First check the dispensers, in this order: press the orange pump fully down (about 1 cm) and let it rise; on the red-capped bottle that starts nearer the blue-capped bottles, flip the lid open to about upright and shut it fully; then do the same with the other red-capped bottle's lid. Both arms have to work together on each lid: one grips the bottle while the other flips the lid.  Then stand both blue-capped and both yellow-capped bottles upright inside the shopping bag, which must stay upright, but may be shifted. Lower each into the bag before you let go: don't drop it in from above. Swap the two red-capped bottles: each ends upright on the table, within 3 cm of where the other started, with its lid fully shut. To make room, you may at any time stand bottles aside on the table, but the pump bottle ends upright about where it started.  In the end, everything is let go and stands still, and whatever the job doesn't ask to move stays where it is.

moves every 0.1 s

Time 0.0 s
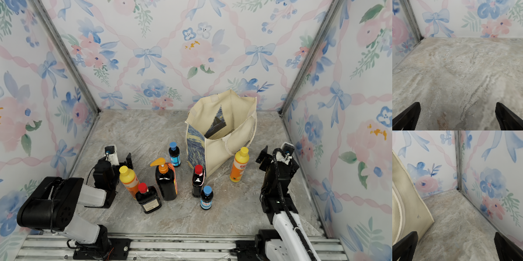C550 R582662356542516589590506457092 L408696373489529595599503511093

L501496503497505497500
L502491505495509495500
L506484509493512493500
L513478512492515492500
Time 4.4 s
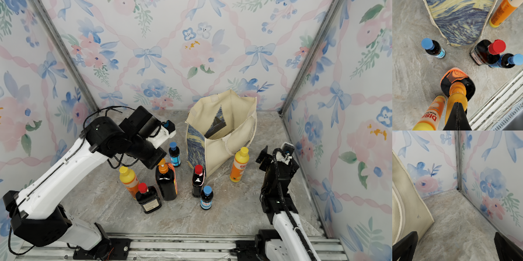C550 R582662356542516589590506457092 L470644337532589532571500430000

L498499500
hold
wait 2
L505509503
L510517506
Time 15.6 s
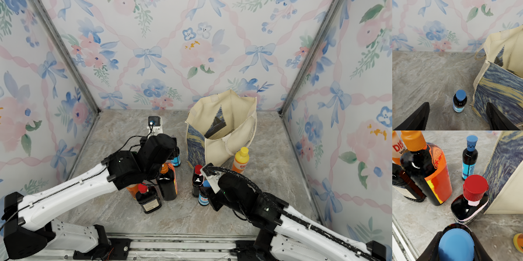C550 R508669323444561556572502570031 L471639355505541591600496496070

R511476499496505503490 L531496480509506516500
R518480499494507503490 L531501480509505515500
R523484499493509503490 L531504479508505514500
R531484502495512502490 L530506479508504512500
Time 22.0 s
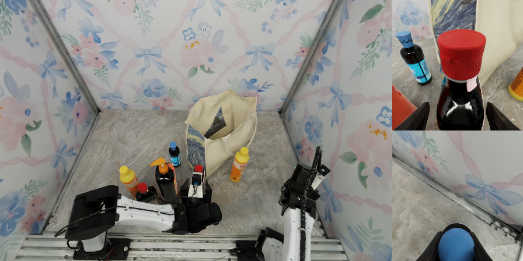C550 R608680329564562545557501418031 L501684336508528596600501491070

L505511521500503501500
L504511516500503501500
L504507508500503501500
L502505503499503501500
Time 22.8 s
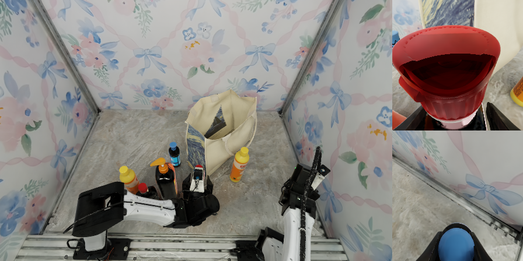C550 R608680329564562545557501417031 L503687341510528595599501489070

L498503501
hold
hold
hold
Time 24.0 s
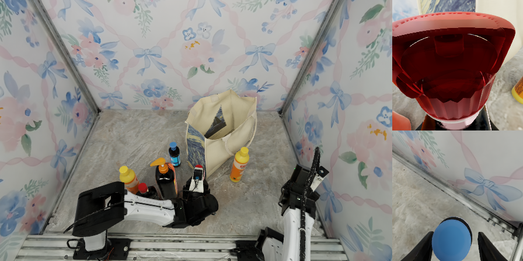C550 R607682327563565543557498418052 L502687342511529595599502488039

R491481496503500499500 L500489501503498497462
R489478494504501499500 L500480503505496493490
R488475493504502499500 L500470503505496492490
R486474492504502499500 L500460504506495490490
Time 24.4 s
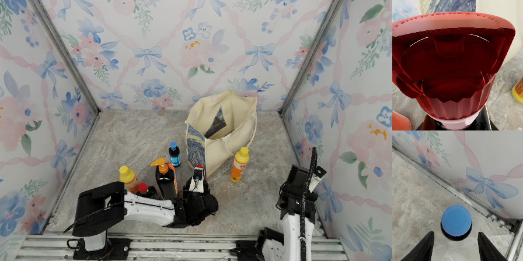C550 R602678325563564545559498419052 L502687342511529595599502488039

R482475493502499500500 L500454504506495491490
R480475493501497501500 L501448504506495490490
R473477497499492503500 L502444503507495488490
R468478499498488504500 L503442502507496487490
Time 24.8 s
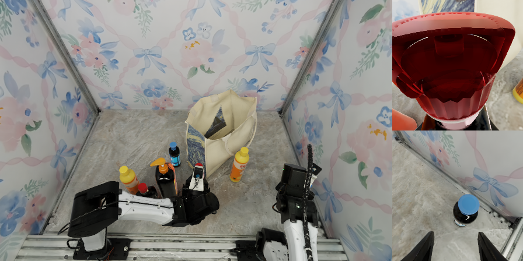C550 R594672325558565550567498426052 L502684341510530595599505488039

R463480503497483505500 L502444496507496487490
R460482504495480506500 L501447489507497488490
R452483507494475507500 L499450481507498488490
R444484510492471508500 L498451473508498488490
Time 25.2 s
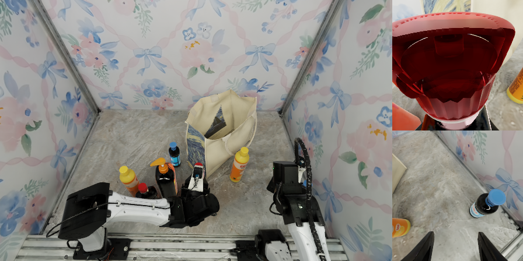C550 R580666327541570559584497445052 L502679337513530595599504485039

R433483511491466508500 L493453468508498487490
R427482510491463508500 L488457467508498488490
R419480507491461508500 L482462466507499489490
R415479504491460508500 L477469465507499490490
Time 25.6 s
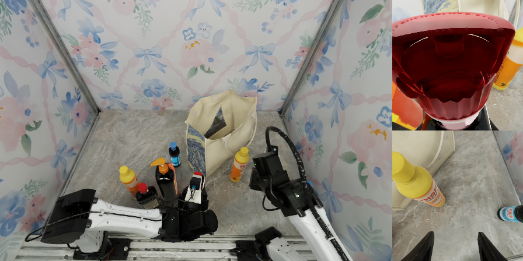C550 R557661331511578562599498485052 L501673325520529593598501479039

R410477500493460507500 L474476466507499492490
R407477498494461506500 L473481467508499493490
R407476494497464506500 L473483471508500493490
R409475492499467506500 L473484475508500493490
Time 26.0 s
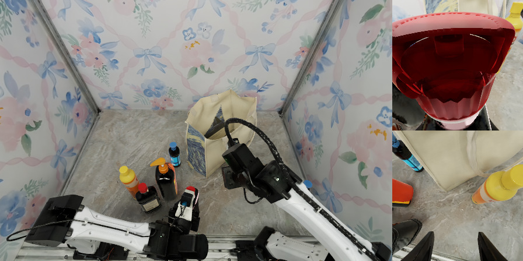C550 R527656330483583554596501528052 L495675313527530591596502471039

R415476491502472506500 L475484480509499492490
R419474492504476507500 L478484482509499491490
R426473493505481509505 L482485487509499491490
R430475494506484509505 L484487491509499492490
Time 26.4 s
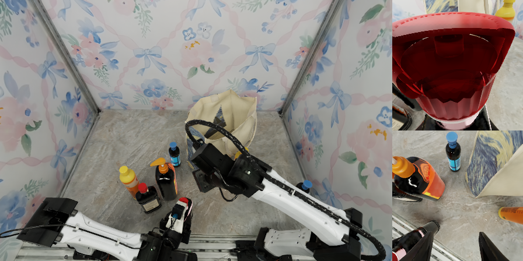C550 R503652327469582548585502553056 L490679305532531589594502465039

R436477494506487509500 L488487497509497491490
R439478493507489509500 L492488499510496491490
R442478495507491509500 L495490502510496491490
R444479496508492509500 L497494503510496491490
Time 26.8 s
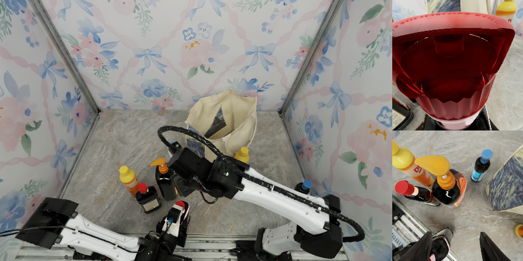C550 R486649323459579546577502564057 L487682304533531589594501465039

R446480497508494509500 L499502503509496493490
R447481497508495509500 L501506501507497495490
R447481498508496510500 L501506500506498497490
R447482499508496510500 L500504500504499498490
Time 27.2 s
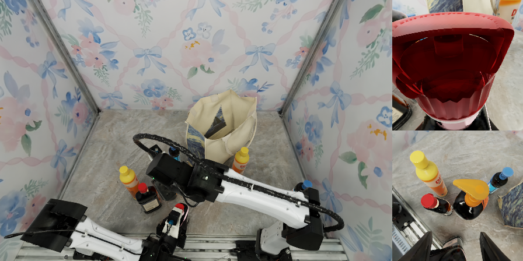C550 R472648321454575547572501569057 L487687304533531589594502465039

R446484501509497510500 L500500500503500498490
R446486502509498510500 L500500500503500499490
R446490506509500510500
R447493509508501510500
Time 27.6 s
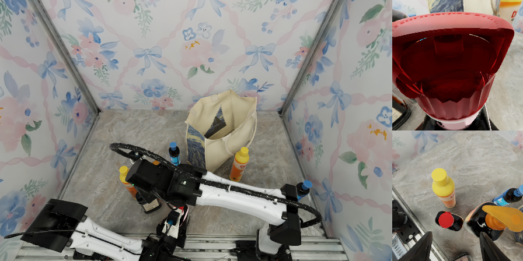C550 R458649321450571550570499572057 L487687304533530590594501465039

R450497515507502509500
R453500518506503509500
R460502519505502509500
R467503520504502508500
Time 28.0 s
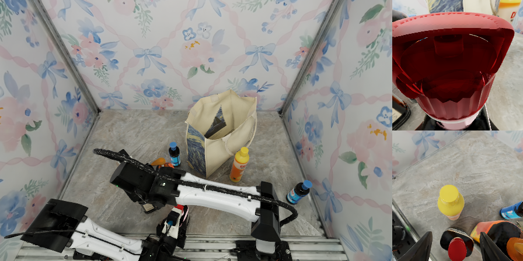C550 R447654324449568553570497571057 L487687304533529590594501465039

R476496515503501508500
R483491512503501507500
R487487508502501507500
R488486506502501507500
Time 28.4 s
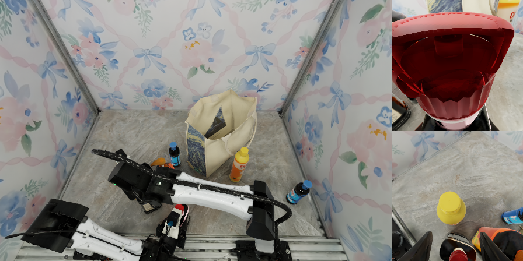C550 R444656326449567554571497571057 L487687304533528590594502465039

R489487505502501507500
R489489505502501506500
R491491504501501505500
R494494504501501503500
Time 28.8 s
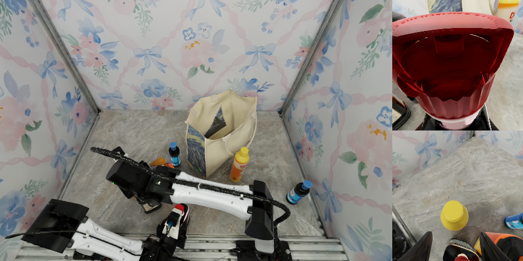C550 R441653327446563555571500571057 L487687304533528590594502465039

R498498502
hold
hold
hold
R501502500
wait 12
R493509504
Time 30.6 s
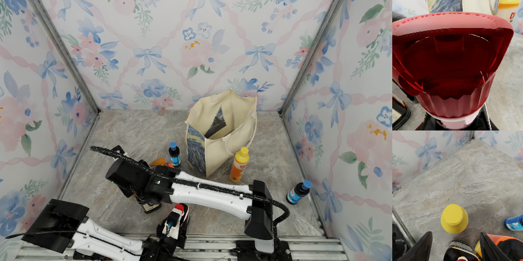C550 R441652328445563556571500570057 L487687304533528590594502465039

R487517509
R480523515 L501499500500500500526
R477522518 L501499500500500500526
R479511514500498503500 L501500500500500500523
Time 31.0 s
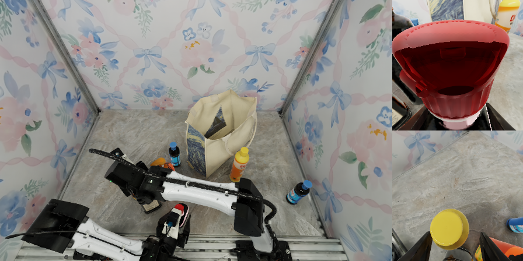C550 R437663332449566556573497569057 L487687304533526591594502466064

R481499509501497505500 L502502498
R487493504501497505500 L500501494
R491493501501498504500 L499500489
R493493501500498503460 L498498486
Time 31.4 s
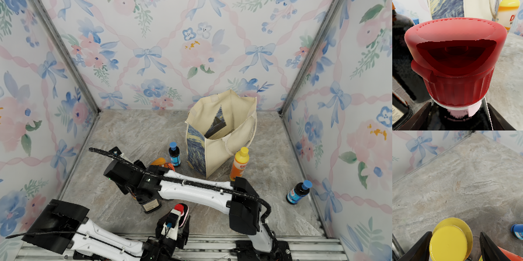C550 R435663334447564556572499570048 L486687303533527591594502465064

R494493501500499503460 L497496485
R495494501500499502462 L494496486
R498498500500499500471 L492496487
R498497500500499501471 L491496488
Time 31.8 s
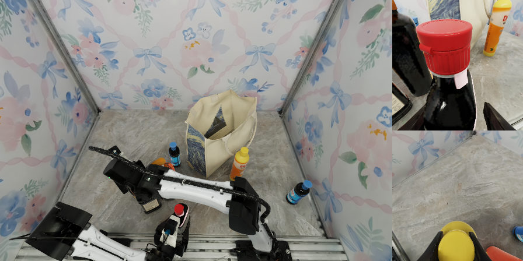C550 R434663334446564555572500570030 L486686297534527590593500464064

R498497499500499501471 L490495488
R495481502503500506490 L490494488499499503500
R492465504505501512490 L490493487499499504500
R492448505506501514490 L487492486496499507500
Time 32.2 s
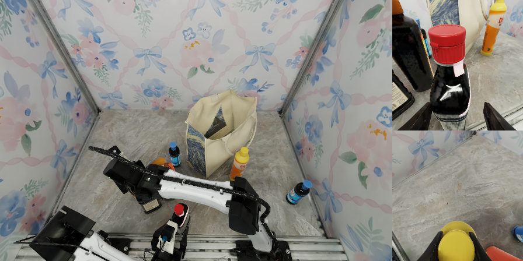C550 R434663334446564555571500570030 L485683293535527590593499464064

R491431505506501516490 L485493484493499511500
R492424505507501516490 L480495486489499517500
R494420505507502517490 L477496488486498521500
R498425506507502516490 L473496493482498524500
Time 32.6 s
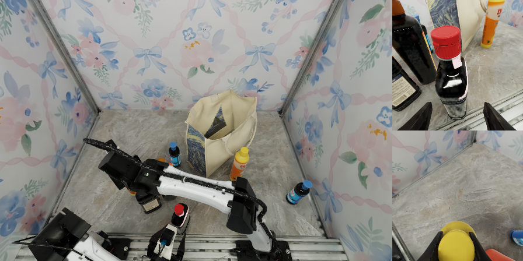C550 R432653335444561556571501570030 L482681288533537587593505463064

R501434507508502514490 L471493496480498525500
R504439509509502513490 L468492501477499526500
R506440512510503513490 L466492504475499527500
R509430516513504514490 L462493509472501527500
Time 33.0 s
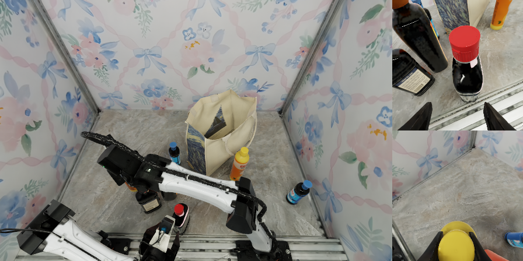C550 R433648336444560557570499571030 L476677289522559578592513463064

R512418518516504516490 L461493509469503526500
R516408521519504517490 L459494510468507524500
R521402522521505518490 L461494509467510521500
R529396521523505518490 L463495507468514517505
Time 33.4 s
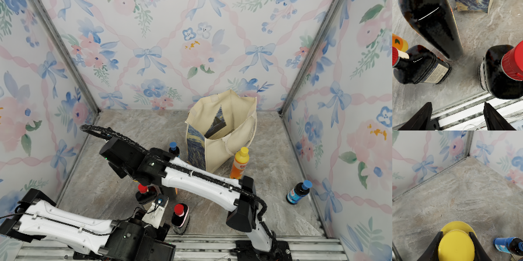C550 R435642341445556561570491571030 L465674297510580559590518461065

R535389519524505518490 L467495504470517514505
R542381515525504519490 L471495501473520509500
R547376512525504520490 L474495499476522505500
R552377510525503519490 L477494498480523501500
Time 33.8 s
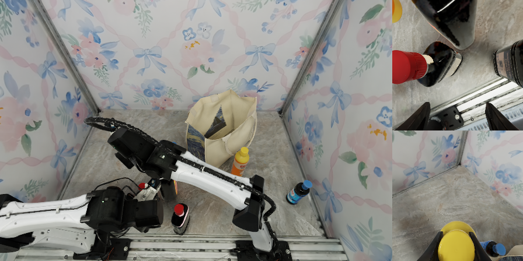C550 R443631346445549567568480570030 L455672303507592540585515450068

R555382508524503518490 L480494498483523498500
R558393505522503515490 L483495498486524496500
R559403502519503513490 L485496499489525495500
R561415499516503512490 L488498499493526494500
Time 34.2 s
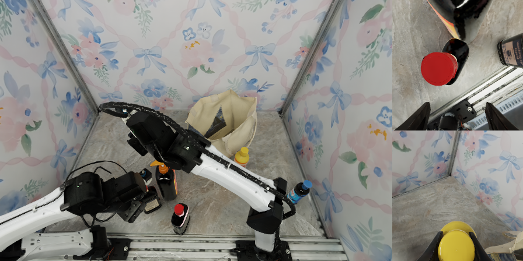C550 R455615349445541573568472568030 L446669308513595529578508438068

R562423496513503511490 L491498499495527493500
R563431493510503512490 L496498501499528491500
R563437491508502513490 L500496504502528489500
R561446488504502515490 L504498506504528488500
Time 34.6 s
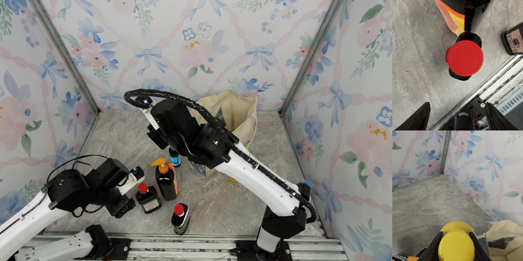C550 R471608349448541575570470565030 L439670311520594526568506427068

R559452487501503516490 L508498509506529487500
R556480483491505512490 L513503512505528485500
R552507481483506507490 L517505515505527482500
R550511480481508510490 L520502510504523484500
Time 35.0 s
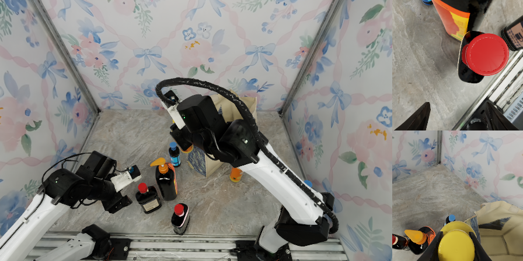C550 R487611346453553571573478565030 L436673316530592524558503419068

R548505481482511514490 L522495504505519486500
R533486485491509516490 L523491500505515488500
R519470489500506518490 L519492499503511490500
R508463493506503517490 L516493498502508491500
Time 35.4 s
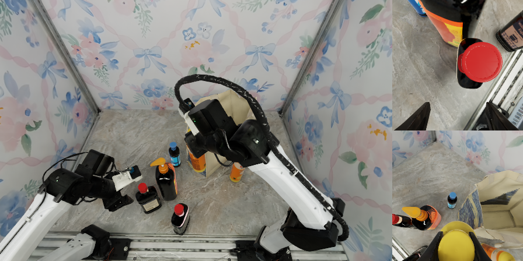C550 R496619343459565564578489562030 L438673317536590524550503413068

R504463496508502516490 L515494498501507491500
R504465497508502515490 L513494498501506492500
R504465498508502514490 L510496498500504494500
R503466498508501513490 L507497498500502496500
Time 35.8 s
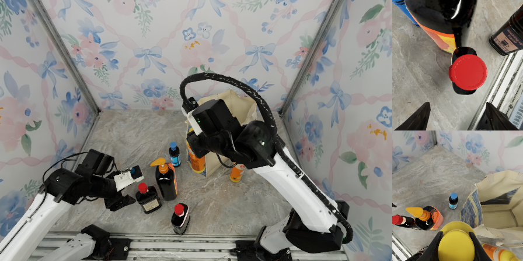C550 R498616342457563565579492561030 L441672317542588523546501411068

R500471501508501512490 L504499498
R496478504507501509490
R493486506505501506490
R492493506503500504490
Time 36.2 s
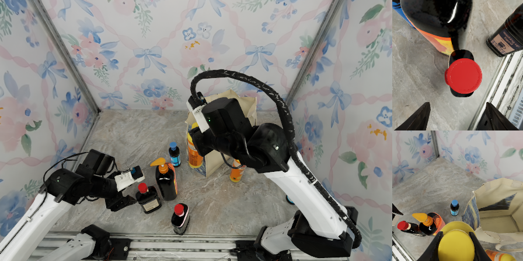C550 R499610341452556568580496560030 L442672316544587522544500410068

R494497505
R496500504
R497502503
R497504502
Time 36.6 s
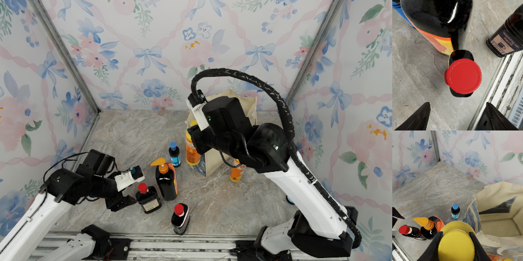C550 R498609342451553569580497560030 L442672316544587522545500411068

R498504502
R498504501
R499503501
hold
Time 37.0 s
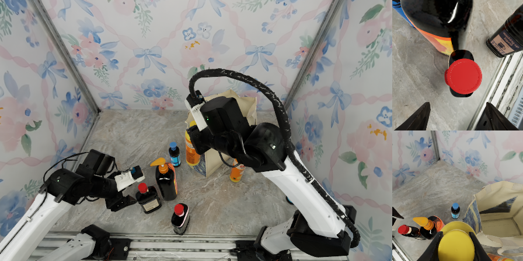C550 R497610342451554569580496560030 L442672316544587522545500411068

hold
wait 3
R513505497495505502490
R525510495489509505490
R537515492485513506490
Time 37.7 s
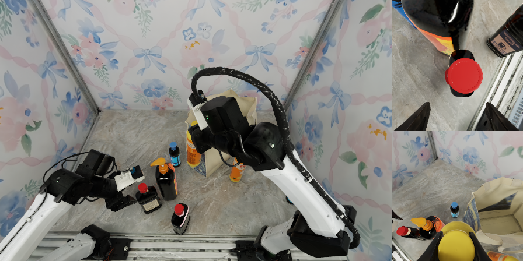C550 R500612344454556569583500555030 L442672316543587522545500411068

R546517486483515506490
R551518481483515505490
R552520479483515503490
R552524481484515499490
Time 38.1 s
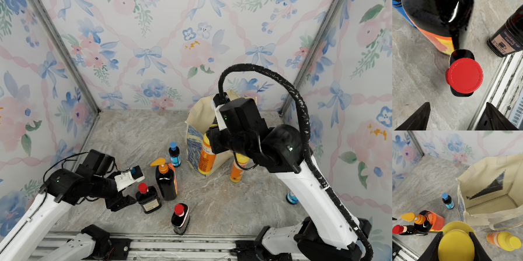C550 R514616343463562569591511539030 L442672316543587522545500411068

R551528483485514496490
R550530484486513492490
R551530484487512490490
R551529484488512489490
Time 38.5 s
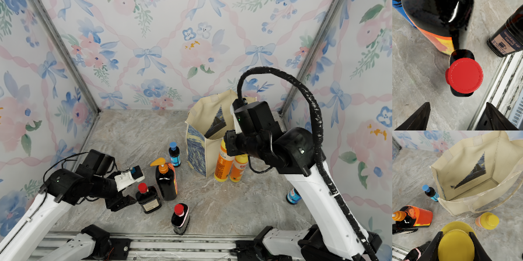C550 R528622342477570567597509524030 L442672316543587522545500411068

R553528485489513488490
R556528487490514487490
R558528489490516486490
R560529493490519487490
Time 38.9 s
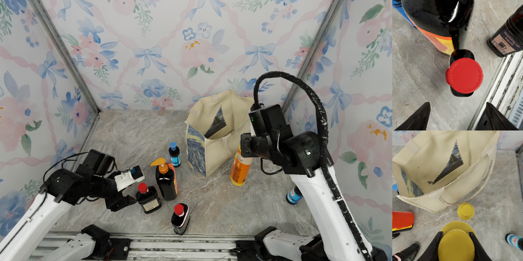C550 R544628343495575566600502505030 L442672316543587522545500411068

R560529495491521487490
R562529499492524489490
R562526503495526491490
R563522509500528493490
